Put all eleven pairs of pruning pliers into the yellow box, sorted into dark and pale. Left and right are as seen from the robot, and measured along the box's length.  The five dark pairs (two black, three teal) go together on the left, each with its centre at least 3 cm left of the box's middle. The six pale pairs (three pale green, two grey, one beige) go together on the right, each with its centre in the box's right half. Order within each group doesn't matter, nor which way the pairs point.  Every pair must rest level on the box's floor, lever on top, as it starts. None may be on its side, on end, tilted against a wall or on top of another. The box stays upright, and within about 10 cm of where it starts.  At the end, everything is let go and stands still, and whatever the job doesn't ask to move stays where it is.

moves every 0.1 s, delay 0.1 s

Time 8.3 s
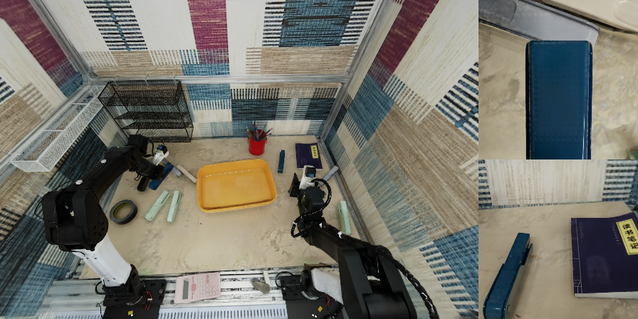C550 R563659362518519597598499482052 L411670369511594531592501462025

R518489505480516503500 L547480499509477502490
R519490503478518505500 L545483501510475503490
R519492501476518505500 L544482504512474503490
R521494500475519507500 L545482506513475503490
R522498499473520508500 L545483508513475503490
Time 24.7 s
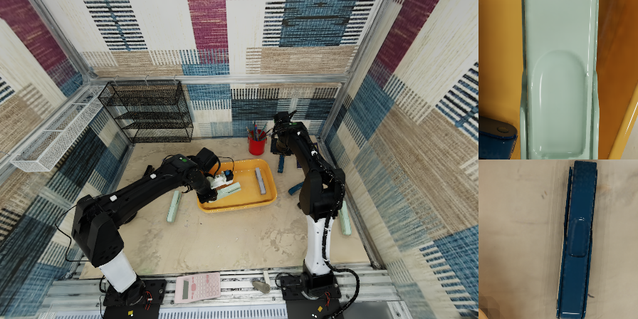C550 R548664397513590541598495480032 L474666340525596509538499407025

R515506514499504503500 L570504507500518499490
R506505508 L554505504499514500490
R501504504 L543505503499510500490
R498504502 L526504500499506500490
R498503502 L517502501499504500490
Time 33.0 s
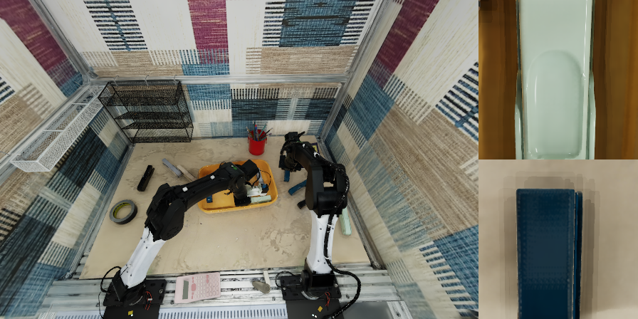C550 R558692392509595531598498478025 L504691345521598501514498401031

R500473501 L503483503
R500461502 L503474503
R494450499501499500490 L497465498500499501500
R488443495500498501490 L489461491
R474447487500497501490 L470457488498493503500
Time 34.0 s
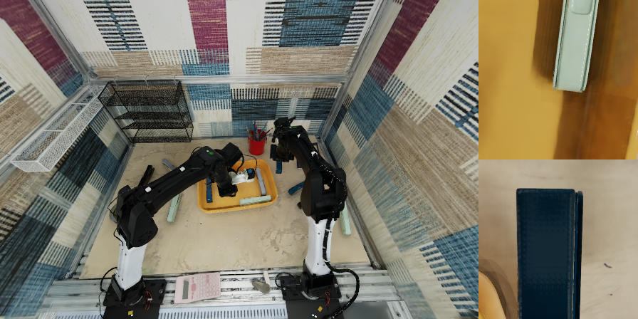C550 R541669389504595532599500487025 L486665345524597506529499404031

R448494479500496503490 L420503525498473503500
R448496479500496503490 L423501527500473502500
R448497479500496503490 L425497529502472501500
R447496480501496504490 L424496529502472501500
R447495481501496504490 L423496528502471501500
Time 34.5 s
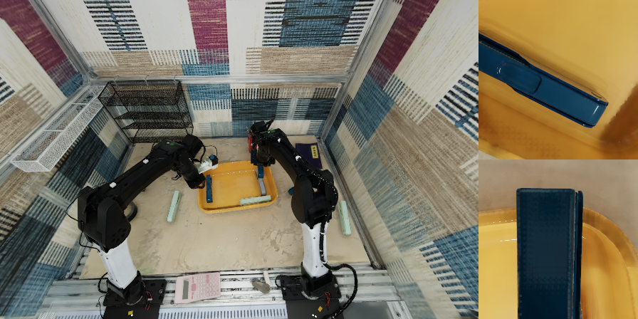C550 R518669382498595532600503497025 L453665355519598511561497421031

R447495482501497504490 L422498527501471502500
R447495484501497504490 L422499526500471502500
R445496486501497504490 L422499525500472502500
R445501487500497503490 L422498526500473502500
R446510485498497502490 L422498527499473502500
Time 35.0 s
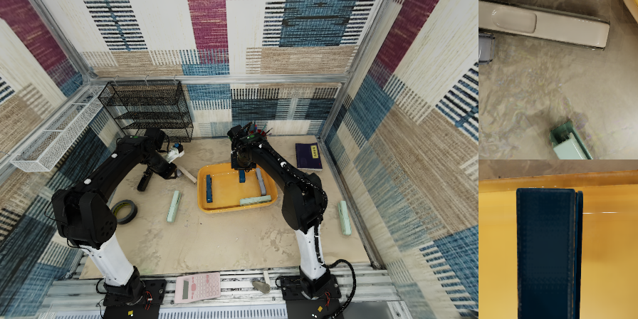C550 R496665375490594534599509506025 L422663365514597520586498449031

R449516484497497500490 L421505527497475502500
R451517484497497500490 L421512524495476502500
R457515487 L425518520494479501500
R463514489499500500490 L431519517494481501500
R473513492 L446518512495486501500
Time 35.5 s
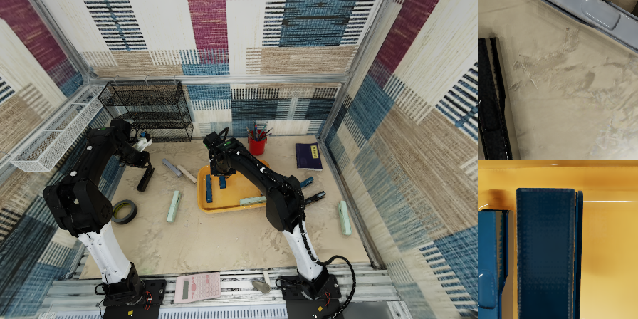C550 R475668369484594532598512514025 L391661377507596525598499478031

R480512494499501499490 L459517509495490501500
R490510498 L477515503495494500500
R496509500500502498490 L488512501495496500500
R500509501500502497490 L494512498495498500500
R500508501500502497490 L495511498496498500500
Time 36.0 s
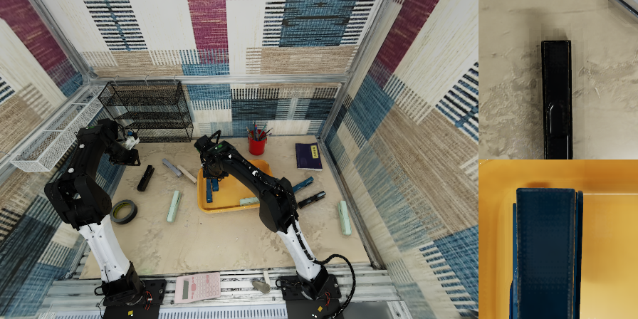C550 R468669367483593531598513514025 L379663380504597525599499488031

R500508501500502497490 L495512499496498500500
R499508501 L495512499496498500500
R499508500 L495511499496498501500
R499506499 L496507499497498501500
L497502499
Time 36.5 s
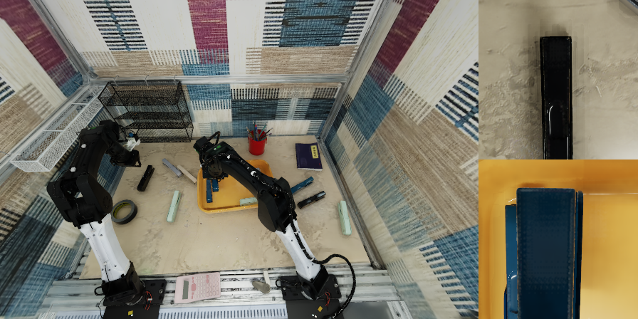C550 R468671367485594531599511513025 L378666380504597522599498489031

L498498500
L499498500
hold
hold
R501509501 L500508499500500500520
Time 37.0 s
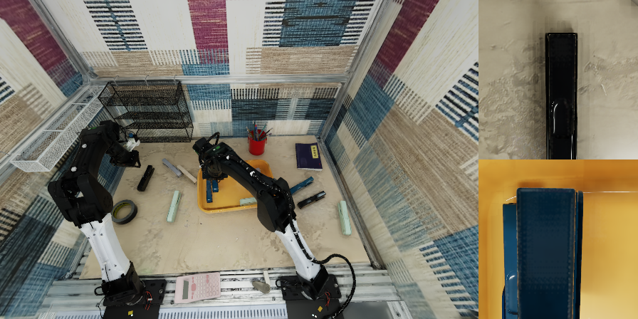C550 R468671367486594531599510513025 L378666380504598521599499490031

R501519500 L501518499500500500520
R502531500 L502534498500501500510
R502534501 L502542499
R498525504503500504490 L501538505505501501500
R496517508505500505490 L500531511508501502500
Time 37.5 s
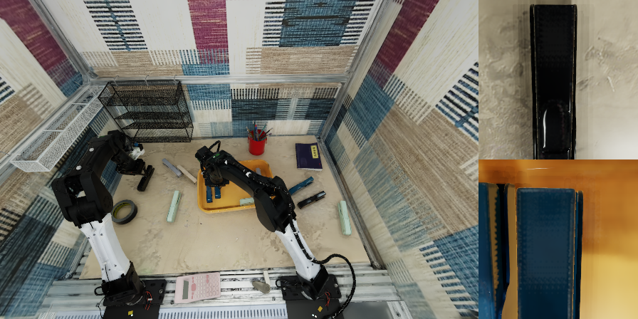C550 R470684365490596527599507512025 L379681376505599514599496490050

R495509508505500505490 L499521516510501502500
R495504508504500505490 L499518517509501502500
R493501506504500504490 L500513515507501502500
R492501504503500503490 L501512512505501502500
R492502501 L502511507
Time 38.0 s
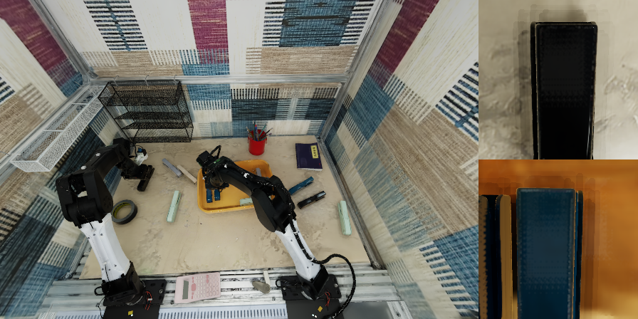C550 R468689367487594530599510512025 L378689379504598520599498490050

R491503499 L504511503
R493504499 L505510501
R495503501 L505510500
R497502502 L505510499
R498501503 L506510499
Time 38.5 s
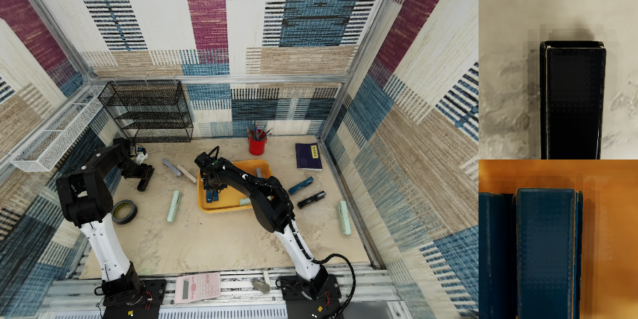C550 R467690366487594531599510513025 L377690381503597523600499490050

R498501503 L504508499
R498501503 L503505500
R498501502 L502501501
R498501502 L502500501
hold
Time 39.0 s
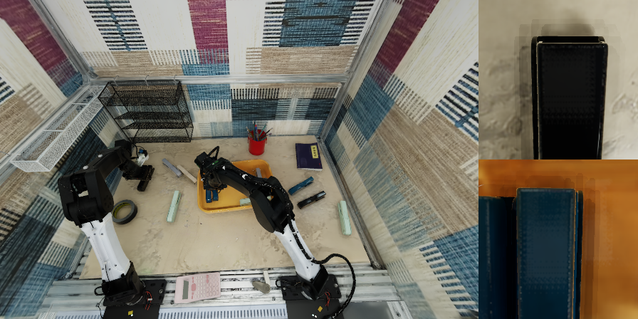C550 R466690366486594531599510513025 L378692380503598522599499490050

hold
hold
hold
hold
R500499500500500500514 L500499499500500500460
R500499500500500500507 L500499500500500500460
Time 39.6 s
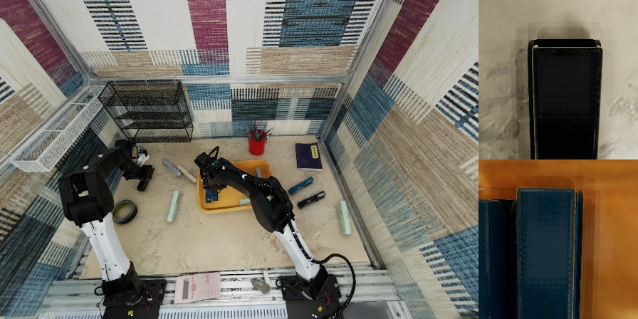C550 R466690366486594532599511513025 L378692380503598522599499490041

R500499500500500500506 L500499500500500500469
L500499500500500500476
L500499500500500500476
L500499500500500500476
hold
R500497500 L500491500
R499493501 L500483500
R499483501 L500469500
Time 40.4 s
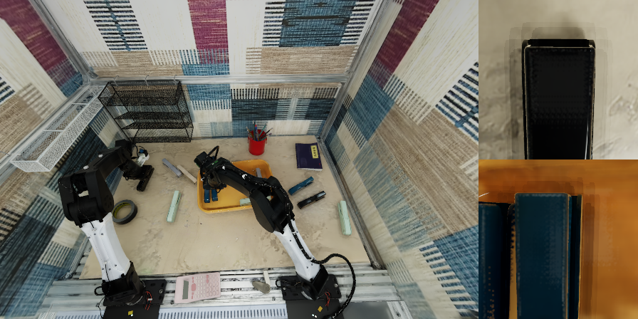C550 R465689367485593532599511513032 L378692380503598522599499490025

R501476499 L500456501
R510466492 L507444498501504500490
R518460485497501497500 L514438493501509500490
R536459476498502496500 L530442484500514500490
R549449473501503498500 L542445478501518500490
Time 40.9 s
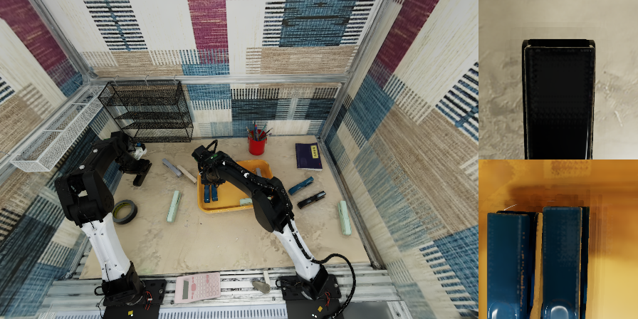C550 R466681367486594532599511512032 L380680381504598520599499487025

R563451473504504499500 L553456474502520499490
R568460476505505500500 L557468472502522499490
R575477480506506499500 L557481470501523499490
R577488480506505499500 L556488473501524499490
R578491479507504499500 L555489475502524498490
